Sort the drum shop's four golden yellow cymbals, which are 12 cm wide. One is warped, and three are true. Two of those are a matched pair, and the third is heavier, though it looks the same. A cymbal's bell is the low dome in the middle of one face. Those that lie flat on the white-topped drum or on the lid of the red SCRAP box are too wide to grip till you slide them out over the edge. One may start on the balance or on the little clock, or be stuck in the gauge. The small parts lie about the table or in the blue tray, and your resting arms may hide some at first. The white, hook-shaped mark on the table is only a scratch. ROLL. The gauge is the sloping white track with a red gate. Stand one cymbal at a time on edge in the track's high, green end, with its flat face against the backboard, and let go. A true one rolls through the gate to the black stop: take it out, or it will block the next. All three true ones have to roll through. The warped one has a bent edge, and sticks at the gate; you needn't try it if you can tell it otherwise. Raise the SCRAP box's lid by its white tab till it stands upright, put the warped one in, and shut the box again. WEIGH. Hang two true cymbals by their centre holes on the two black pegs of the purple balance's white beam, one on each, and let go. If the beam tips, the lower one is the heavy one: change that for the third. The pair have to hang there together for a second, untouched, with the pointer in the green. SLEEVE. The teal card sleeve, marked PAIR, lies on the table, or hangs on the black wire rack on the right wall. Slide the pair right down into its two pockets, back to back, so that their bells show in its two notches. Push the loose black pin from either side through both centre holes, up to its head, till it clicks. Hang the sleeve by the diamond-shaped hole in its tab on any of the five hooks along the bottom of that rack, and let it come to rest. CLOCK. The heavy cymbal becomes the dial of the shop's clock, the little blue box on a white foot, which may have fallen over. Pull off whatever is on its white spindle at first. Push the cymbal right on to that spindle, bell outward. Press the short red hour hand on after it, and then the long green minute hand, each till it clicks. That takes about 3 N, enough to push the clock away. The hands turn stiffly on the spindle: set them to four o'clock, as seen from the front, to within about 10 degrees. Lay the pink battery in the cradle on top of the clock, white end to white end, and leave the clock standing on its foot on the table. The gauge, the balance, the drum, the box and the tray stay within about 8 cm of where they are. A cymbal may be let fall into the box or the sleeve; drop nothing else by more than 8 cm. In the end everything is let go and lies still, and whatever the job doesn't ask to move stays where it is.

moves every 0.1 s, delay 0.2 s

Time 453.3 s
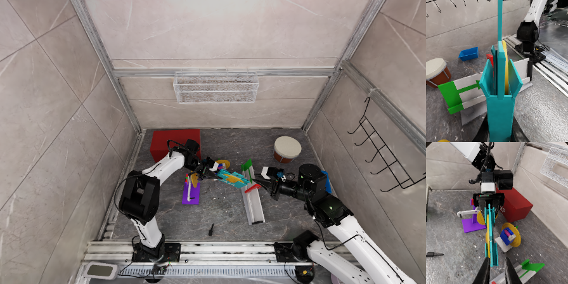C550 R539648331418531548542476587018 L507673343592530476470519407017

R500506495497498499500 L484493485497490499490
R500506495497498499500 L485485486495491496490
R500505496498498499500 L483480479494491493490
R499504497 L488478484496494492490
R498501496500496502500 L495469490497496489490
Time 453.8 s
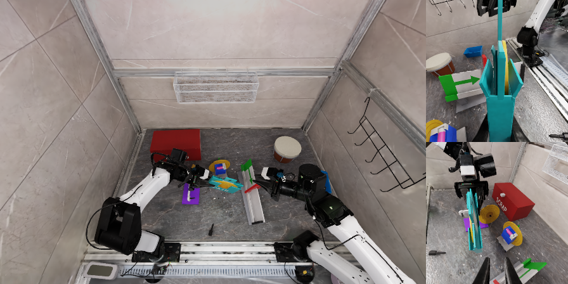C550 R539649330418532547542478588018 L499669334595528486481516403017

R497497494500494504500 L500463496497496486490
R497497496500495504500 L501472500498497489490
R497501486498493508511 L504474498500497489490
R497503477497491512511 L507477498501497489490
R496503467498486514514 L509482497501495489490
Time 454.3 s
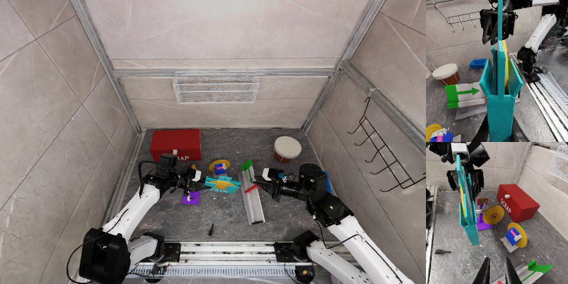C550 R539648328415531542538480590020 L497658328599515491489514402017

R492498462500481515508 L511477499503493487490
R490495470503477515508 L515483501503490486490
R489498480505475515500 L517491503502486486490
R490505495503477513500 L517497501501488489490
R490509503502480510500 L514496503502490492490
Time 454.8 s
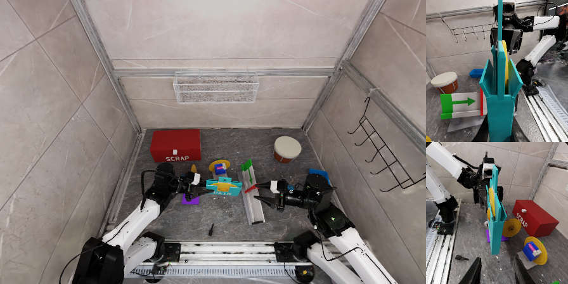C550 R537648317405516525522482596039 L500658323600503493493509401017

R491509507501483508500 L511495505502491494490
R494505504502487506500 L508497508502492495490
R496503501501491504500 L505498510501492496490
R497505501499495503500 L503496512502492497490
R498508502498497501500 L503493512503492497490
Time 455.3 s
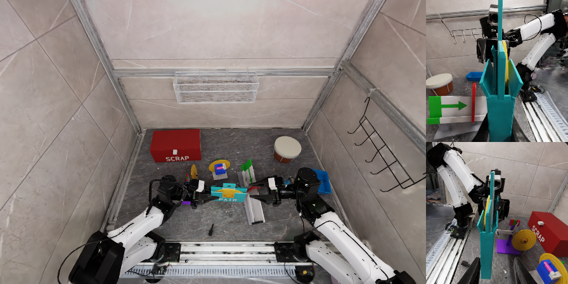C550 R534652320400506503502484599040 L504661319600498494495506400017

R498512504495499500500 L503493511503493497490
R499513505494500499500 L503493510503493497490
R499514505494500499500 L503493510503493497490
R499514505494500499500 L502494510503493497490
R499513503495501499500 L501496509502495498490
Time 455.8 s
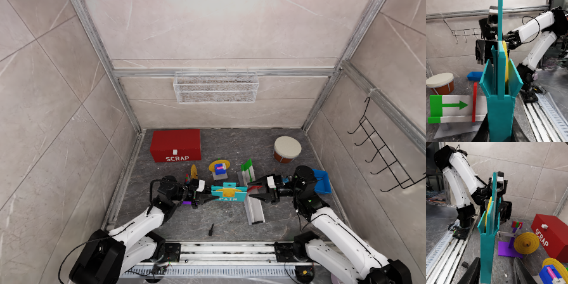C550 R533653321400505500499485599040 L505661319600498496496506400017

R500511502495501500500 L500498506502496499490
R501509501496501500500 L500499503
R500508501496501500500
R500508501496501499500
R500508501496501499500
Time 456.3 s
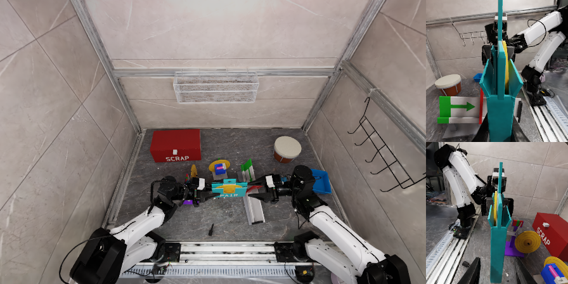C550 R533655322400505500499487599040 L505660322600496502502508400017

R500508501496501499500
R500506501497501499500
R500503501
hold
hold
